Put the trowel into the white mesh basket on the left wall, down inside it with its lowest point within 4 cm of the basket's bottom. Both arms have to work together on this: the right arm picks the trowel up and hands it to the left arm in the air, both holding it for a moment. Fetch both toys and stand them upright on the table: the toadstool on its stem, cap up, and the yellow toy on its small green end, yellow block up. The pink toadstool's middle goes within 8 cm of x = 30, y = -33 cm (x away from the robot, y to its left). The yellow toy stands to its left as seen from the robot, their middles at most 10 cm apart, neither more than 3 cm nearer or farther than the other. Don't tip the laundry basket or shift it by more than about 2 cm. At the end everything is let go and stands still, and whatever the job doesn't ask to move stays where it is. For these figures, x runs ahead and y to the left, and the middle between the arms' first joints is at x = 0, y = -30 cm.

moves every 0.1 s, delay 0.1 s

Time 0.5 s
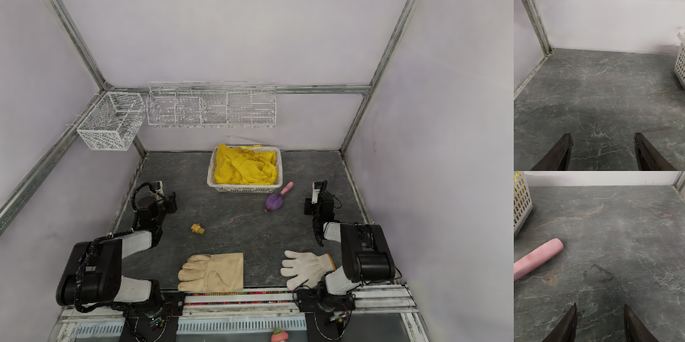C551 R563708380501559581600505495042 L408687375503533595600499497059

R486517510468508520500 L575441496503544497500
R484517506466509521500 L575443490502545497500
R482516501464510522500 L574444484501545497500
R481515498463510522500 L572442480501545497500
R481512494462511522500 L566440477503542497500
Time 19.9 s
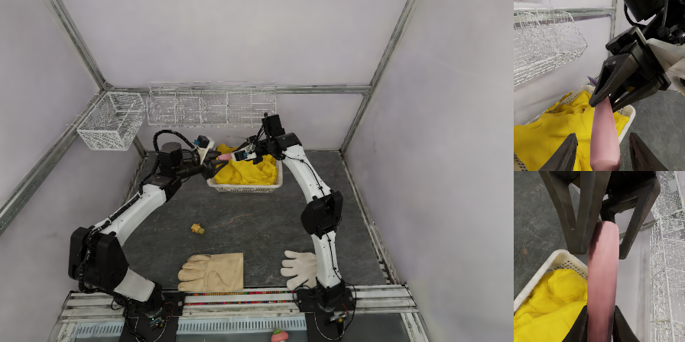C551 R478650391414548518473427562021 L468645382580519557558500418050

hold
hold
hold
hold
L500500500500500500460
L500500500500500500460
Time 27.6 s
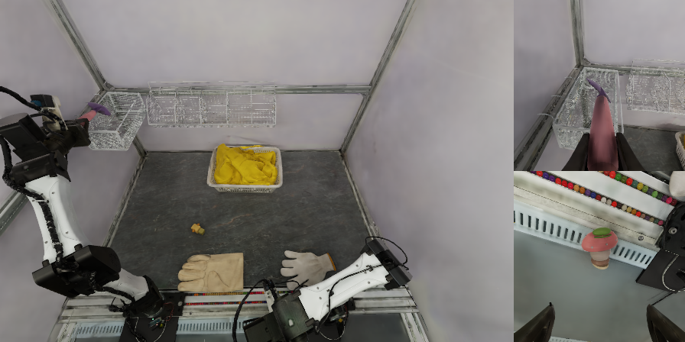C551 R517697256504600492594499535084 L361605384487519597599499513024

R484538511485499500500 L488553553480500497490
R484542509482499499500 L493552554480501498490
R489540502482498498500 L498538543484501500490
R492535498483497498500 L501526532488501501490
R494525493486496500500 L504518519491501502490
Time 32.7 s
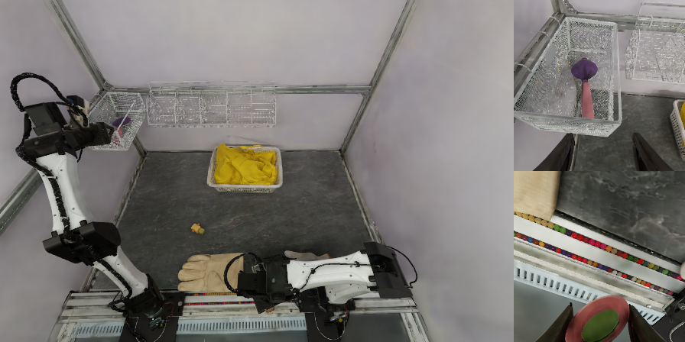C551 R504705280487599500591512540049 L369621386493552585599496511069

R446470589538486536490 L550554471480484481500
R455473586539487531490 L549563475477481480500
R459473583540488529490 L546564472477477480500
R463470577539490527490 L543557468478475482500
R466467573538491526490 L544551464479474483500
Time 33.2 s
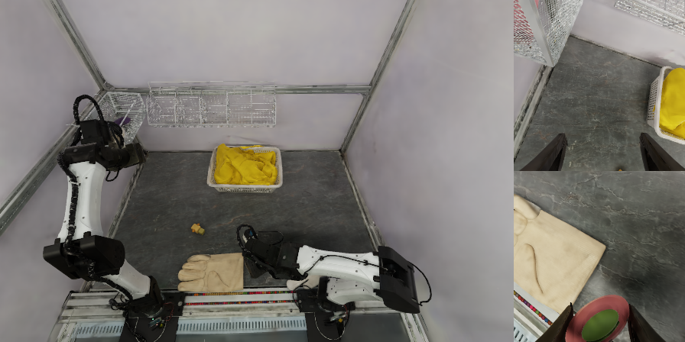C551 R494704313456583534580520556049 L395653377498581559591477534070

R470464568537492525490 L543548463480474485500
R473463565537493523490 L543549461479473486500
R476466559535493521490 L542550459478473487500
R478466554533493520490 L542550458478472488500
R480465551533494519490 L541552457477472489500
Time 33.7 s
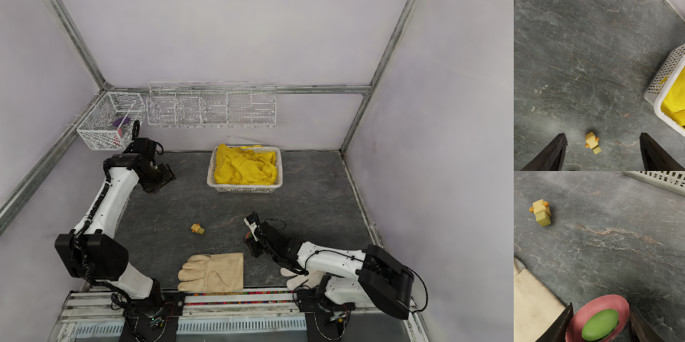C551 R492705333444564553576513564049 L414674366501594534577477560070

R481462549533494519490 L541554456476472490500
R484464545532495518490 L537554457477474493500
R488466542531496517490 L535553457477476494500
R490477533525497515490 L528544462480480496500
R491487524521497512490 L522535468484483497500
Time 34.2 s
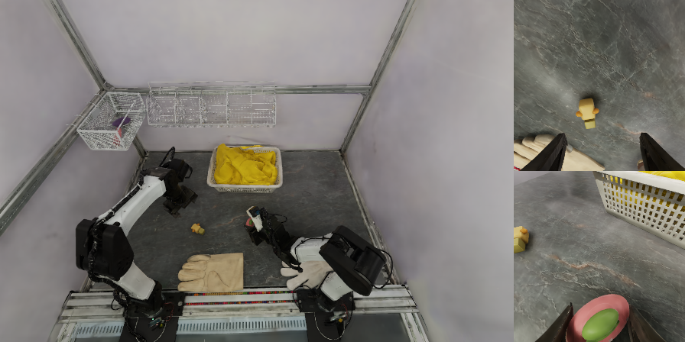C551 R492709348439546565575504566049 L430696350504600505557493582070

R491491514516497510490 L514522477489488498500
R491492508513497509490 L509515481491492499500
R493492505510498507490 L504506487494495499500
R495497503506498505490 L501503489495497500500
R497498501504498503490 L499501490496498500500
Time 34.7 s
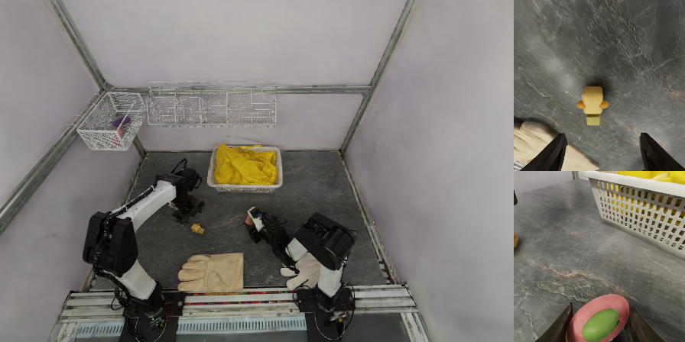C551 R491712351436536568574502568049 L435702346506600499549498587070

R498500500503498502490 L498501490496499501500
L498501490496499501500
L498500490496500501500
L498500490496500501500
L499500492497500500500
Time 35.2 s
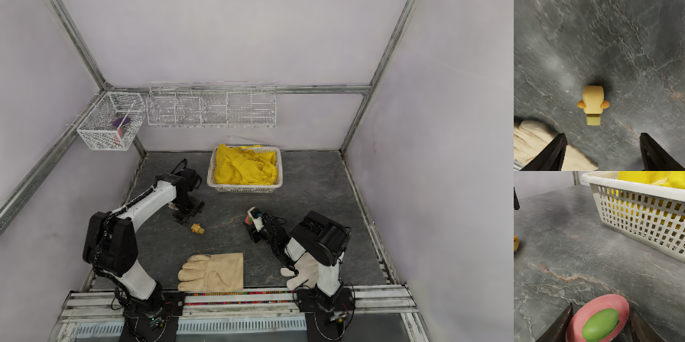C551 R490712351435533568573502568049 L434702345506600497548500588070

L499500494
L499499496
L499498499
L500498500
L500498501
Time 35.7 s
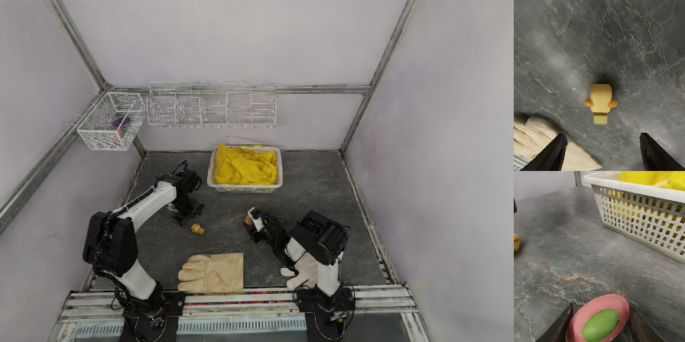C551 R490712351435533568572501569049 L434703343506600495548502588070

L500498501
L500498501
L500498501
L500498501
L500498501
L500498501
L500498501
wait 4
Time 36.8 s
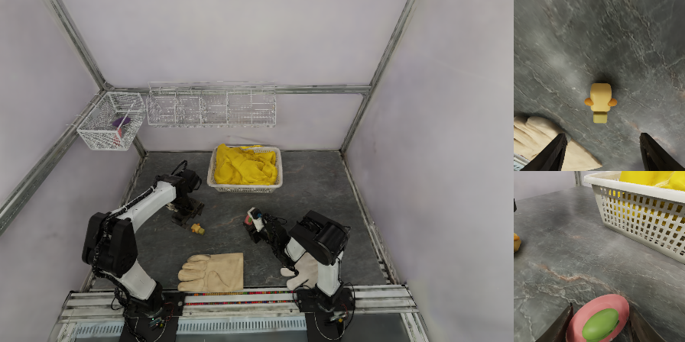C551 R490712351435533568572501569049 L434702343506600495548501588070

R500500500499500500524
R500500500499500500524
R500500500500500500522
R499494503
R498490504503501502500
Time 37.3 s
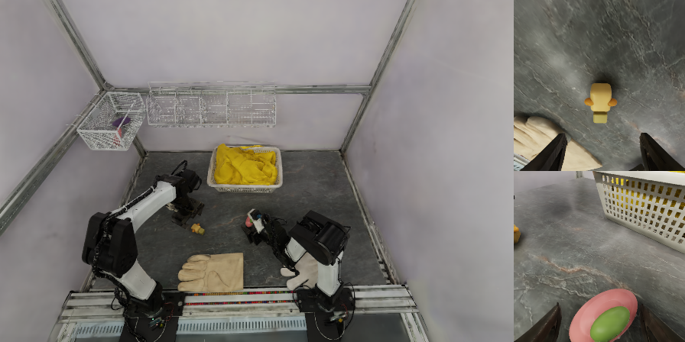C551 R491715350435537566572502570072 L434702343506600495548501588070

R498489504503501503500
R502487501503501502500 L506506503500502495500
R505484497 L512512505499505489500
R513479488501501501500 L510526502496506485500
R520476481500501500500 L504538499492506484500
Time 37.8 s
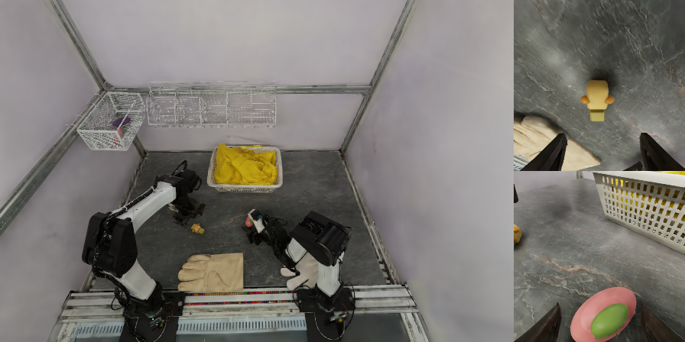C551 R492712349435536567572502570072 L437703344513599496550497587070

R524476477498500498500 L499543497490504486500
R525480475497500497500 L499541497490503488500
R523484479496500496500 L502531499493503490500
R522488483496500496500 L502523500495502492500
R518490489497500496500 L501518500496502494500
